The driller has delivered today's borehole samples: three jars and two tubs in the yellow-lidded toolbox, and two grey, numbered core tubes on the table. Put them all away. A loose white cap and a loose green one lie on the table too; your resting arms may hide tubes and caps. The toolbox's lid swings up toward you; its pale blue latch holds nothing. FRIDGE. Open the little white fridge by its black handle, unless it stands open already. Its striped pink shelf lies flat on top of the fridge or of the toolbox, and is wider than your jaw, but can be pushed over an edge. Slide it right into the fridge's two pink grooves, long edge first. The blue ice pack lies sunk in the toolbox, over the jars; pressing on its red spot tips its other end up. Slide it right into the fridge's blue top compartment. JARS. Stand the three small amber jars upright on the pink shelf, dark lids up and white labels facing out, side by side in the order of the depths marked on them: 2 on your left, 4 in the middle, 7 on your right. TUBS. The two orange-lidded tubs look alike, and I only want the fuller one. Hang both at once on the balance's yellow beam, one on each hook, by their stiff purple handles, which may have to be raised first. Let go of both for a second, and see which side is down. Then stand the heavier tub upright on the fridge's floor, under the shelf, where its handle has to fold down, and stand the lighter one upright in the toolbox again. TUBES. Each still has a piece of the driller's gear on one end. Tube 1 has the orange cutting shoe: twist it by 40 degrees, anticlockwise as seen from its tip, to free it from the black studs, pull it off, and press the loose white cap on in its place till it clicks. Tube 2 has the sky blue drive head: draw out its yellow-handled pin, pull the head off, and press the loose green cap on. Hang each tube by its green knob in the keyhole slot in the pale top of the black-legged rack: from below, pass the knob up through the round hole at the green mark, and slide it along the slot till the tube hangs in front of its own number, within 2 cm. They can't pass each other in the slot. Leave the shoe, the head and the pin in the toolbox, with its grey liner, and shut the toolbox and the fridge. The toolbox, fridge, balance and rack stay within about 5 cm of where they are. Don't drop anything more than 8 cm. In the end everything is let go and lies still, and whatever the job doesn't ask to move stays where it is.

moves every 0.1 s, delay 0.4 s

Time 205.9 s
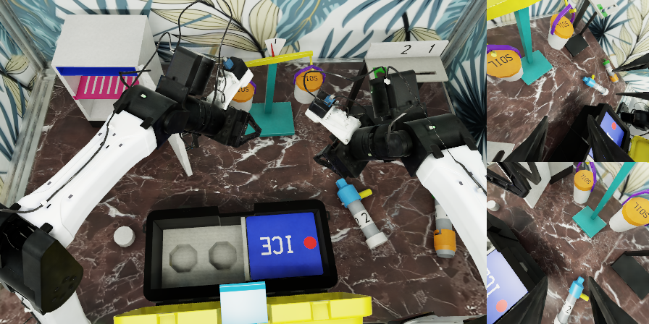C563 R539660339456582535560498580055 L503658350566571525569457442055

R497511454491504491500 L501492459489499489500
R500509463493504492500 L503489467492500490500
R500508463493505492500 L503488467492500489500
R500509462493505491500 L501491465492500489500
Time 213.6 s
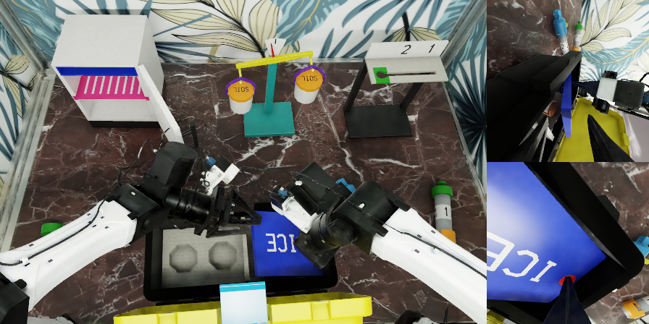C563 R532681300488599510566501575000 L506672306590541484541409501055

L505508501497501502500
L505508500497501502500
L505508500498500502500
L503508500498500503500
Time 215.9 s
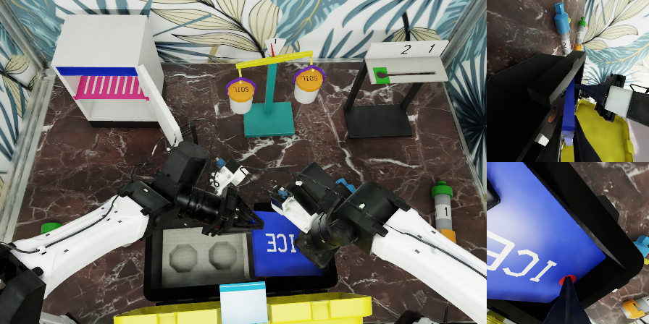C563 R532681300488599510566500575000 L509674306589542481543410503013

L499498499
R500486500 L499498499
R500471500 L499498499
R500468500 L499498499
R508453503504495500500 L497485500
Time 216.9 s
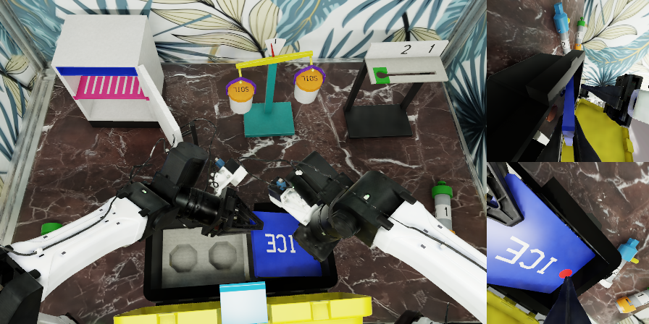C563 R532673302487599511564500577000 L509673305589542482543410503013

R516474499509481498500 L491438500505502491490
R514474501510482498500 L491431500507502488490
R509473500512480499500 L485431507511497485490
R504473499513478499500 L479437513513491483490
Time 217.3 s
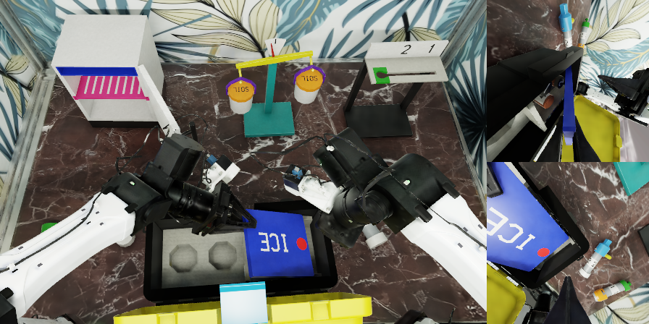C563 R539663306488598517553492584000 L505667304586549482551414509012

R502476498511482499500 L483448512512492484490
R497478498512481499500 L482454514512489484490
R491479498514480500500 L481456519514487484490
R486478497516477500500 L473455526516482483490
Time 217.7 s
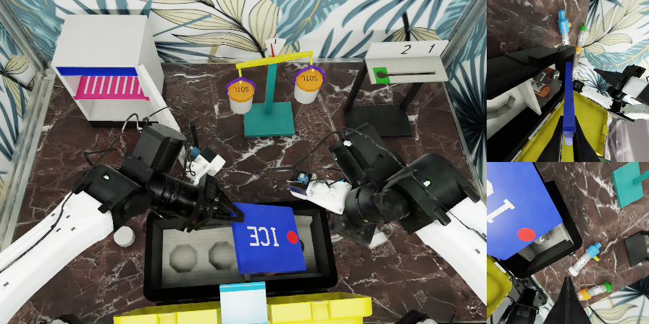C563 R542660307487597521537485592000 L498657305586549488550414511012

R484479496517475500500 L471449529520480483490
R485482498516475499500 L470447528521481483490
R486483501515476498500 L469447527522482484490
R489484502512482499500 L479452522520488486490
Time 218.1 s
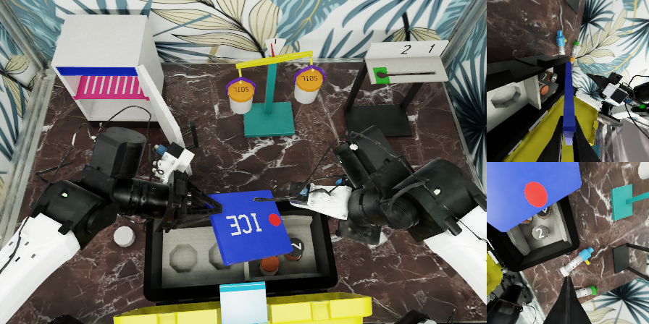C563 R541657307485595527519476595000 L489652307589545504544412517012

R489484502512483499500 L478453520520489488490
R489483503512482499500 L474452519521489488490
R489484503511484500500 L473453518521489489490
R490483504510483500500 L470451515522490490490
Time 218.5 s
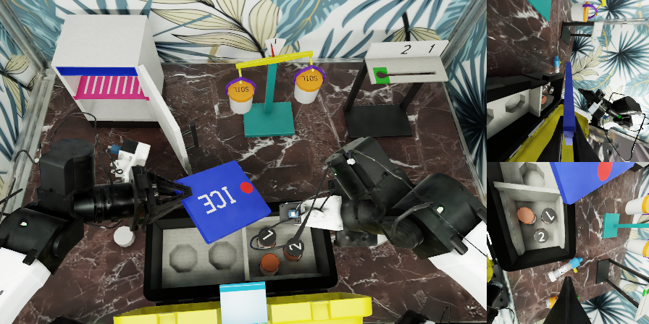C563 R536655307480592534495465593000 L476648313588538529533408521012

R489483505510483499500 L469451513522491491490
R487483505510482499500 L465453513522491492490
R486482506510482499500 L464454510522492493490
R485480506511482500500 L463454510523492495490
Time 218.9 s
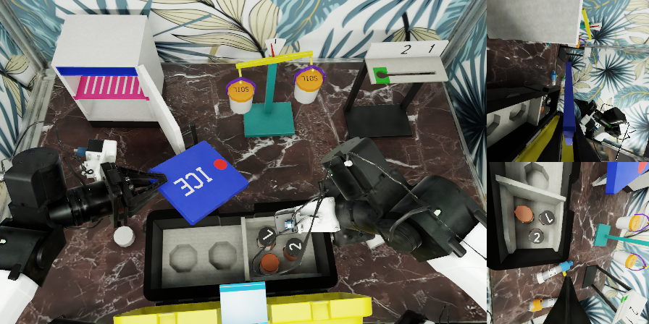C563 R534653309476590538480457588000 L466646318583532546524406523012

R484477506511481501500 L455453515525488498490
R486478503509485502500 L462453519527488502490
R489480501506490503500 L456455524528484505490
R492482499504494504500 L454461524526483505490
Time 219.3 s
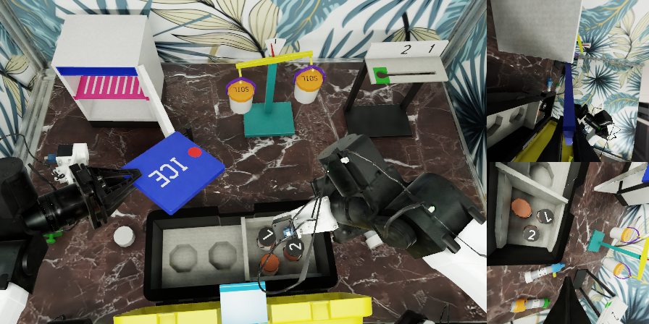C563 R532653311475588540464453581000 L456644319580525555513404526012

R494483498503496504500 L457466517522486503490
R494483497503497504500 L461474516521487502490
R495483498503498504500 L465479517521487503490
R496486497502499504500 L473478515520489504490
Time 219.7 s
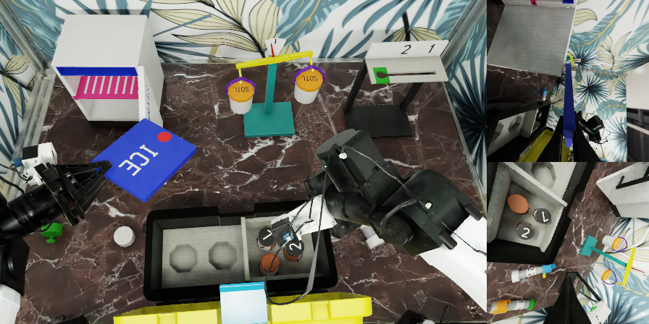C563 R529652313472587541454450574000 L442641323570519569506402521012

R498492496 L475480519520487506490
R500496496 L472486523519483506490
R501497497 L476487520518485506490
R502498498 L473494524516481505490
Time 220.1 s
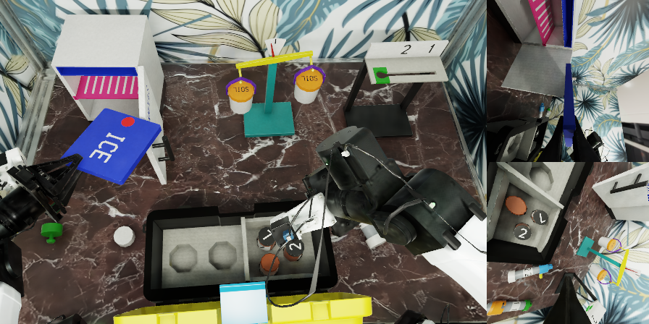C563 R528649313469585542453448571000 L429644327557514581499402518012

R502499499 L470502527514477505490
L471502525512477504490
L472505528509478503490
L473508528506480502490
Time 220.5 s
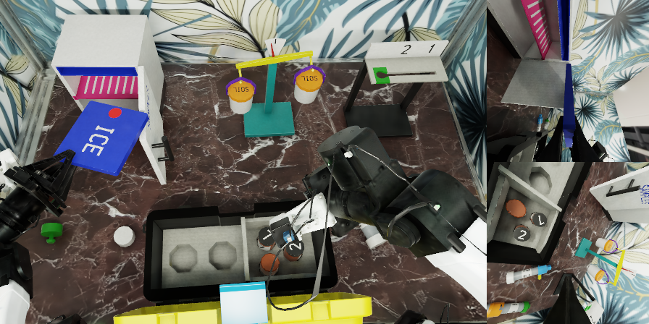C563 R527648313467584543453446570000 L425647331548507588498400509012

L475511528505482502490
L477511523503484503490
L485502519504489504490
L495468517515495508490
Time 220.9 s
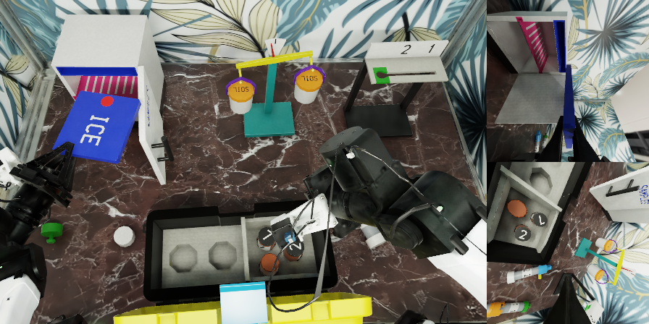C563 R528648312467584543453446571000 L422649338537500593498400500012

L500451518521500509490
L500448518521501509490
L500444519522502509490
L501441520523502509490
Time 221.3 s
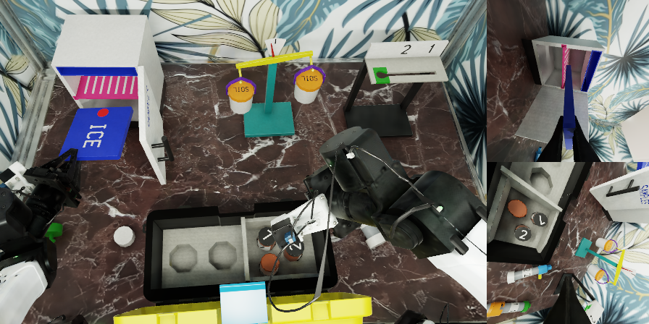C563 R528648312467584542453447571000 L416667343522516596492402518012

L502443520523503508490
L502444517523502508490
L501443514523502508490
L500440513524502508490
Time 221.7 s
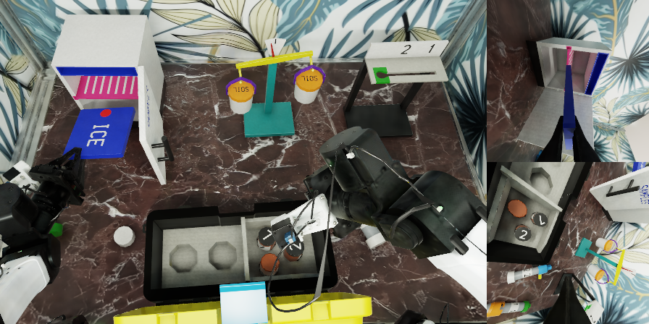C563 R528648312467584542453447571000 L416669346520518596492402520012

L500440512524503508490
L500440512524503508490
L500441512523503508490
L501445510522503507490
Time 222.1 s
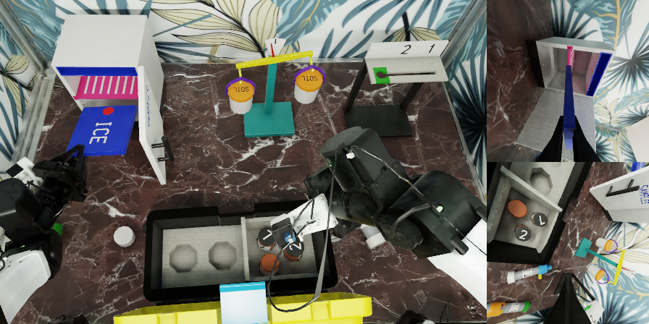C563 R528648312467584542454447571000 L417670347520519596492402521012

L502455505519502506490
L502468502515502505490
L501477500511501504490
L501482500509501503490
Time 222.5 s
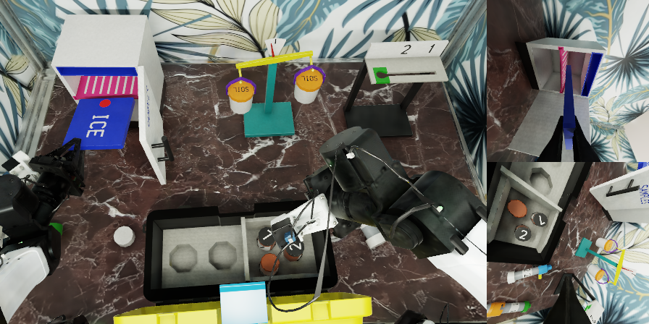C563 R528648312467584542454447571000 L416664350520514597495401515012

L500486500507500502490
L499490500505499501490
L499495500
hold
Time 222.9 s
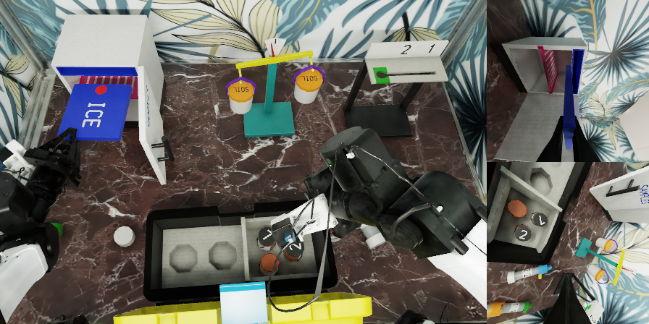C563 R528648312467584542454447571000 L417658351522505597498400505012

L499501500
L499503500
L499504500
L499503500
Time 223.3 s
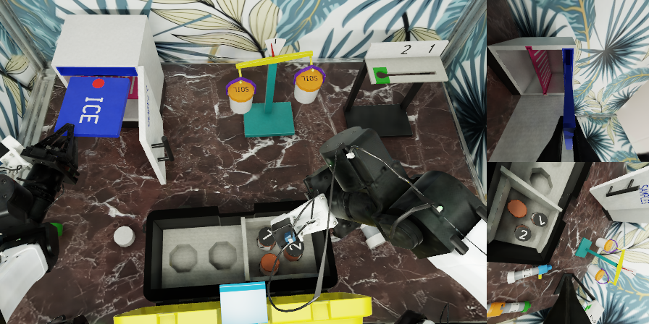C563 R528648312467584542454447571000 L417654351523499597500400499012

L499503500
L499503500
L500503500
L500503500
L500503500
L500503500
L500503500
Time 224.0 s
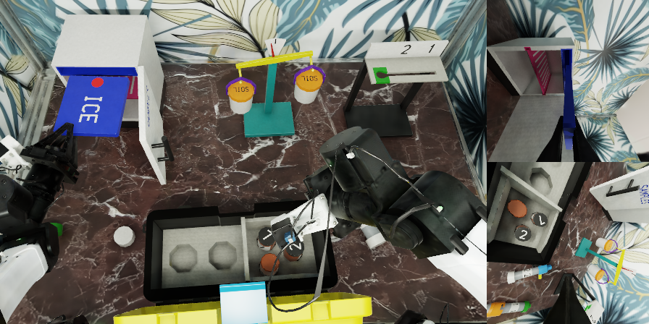C563 R528648312467584542454447571000 L417654351522499597500400499012

L500503500
L500502500
hold
hold
hold
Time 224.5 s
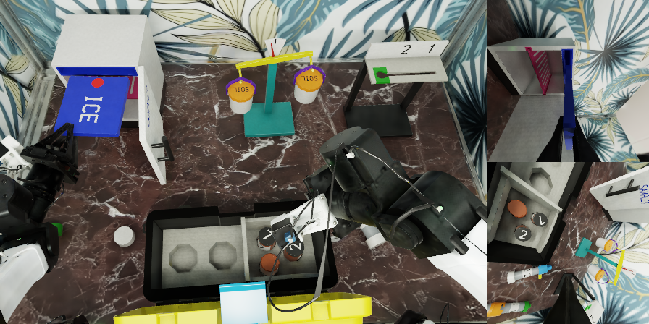C563 R528648312467584542454447571000 L417654351522499598500400499012

hold
L498500502
L497500505
L496499506
L495495508
L495489509502500501490
L494486509503499501490
L495487506503499501490
L496490504
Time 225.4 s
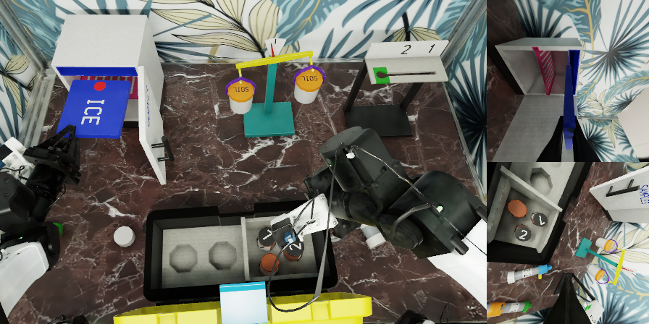C563 R528648312467584542454447571000 L416657352522503597498400503012

L497492503
L497492503
L497492503
L497491503
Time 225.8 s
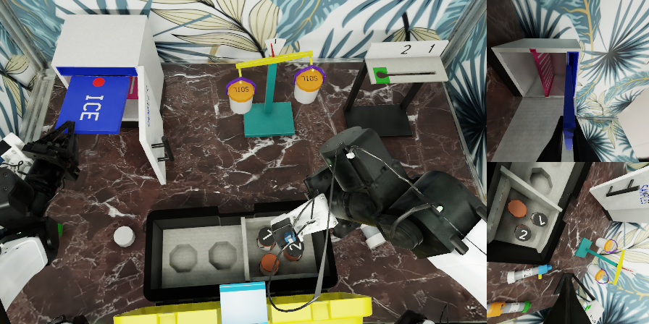C563 R528648312467584542454447571000 L416656353522502597499400503012

L497492502
L498494501
L498498500
hold
hold
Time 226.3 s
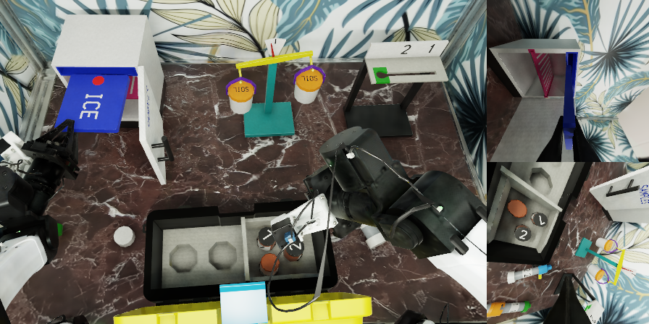C563 R528648312467584542454447571000 L416655354522502598499400502012

hold
hold
hold
L500498500
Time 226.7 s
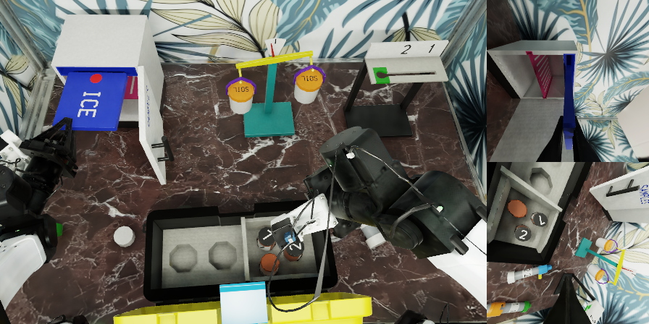C563 R528648312467584542454447571000 L415655354522501598499400501012

L500498500
L499497500
L499497500
L499497500
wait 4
